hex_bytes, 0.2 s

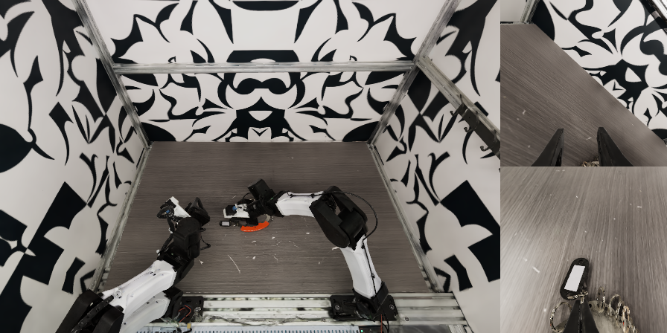R -59 876 434, -76 65 -4, -22 -19 96, 2. L -192 744 427, -11 22 97, 75 -62 23, 33. Camera 899, 0 78 63, 100 -1 0

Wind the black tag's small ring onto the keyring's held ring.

7ED7EC8048037EB802DFB800800800800800800A3E
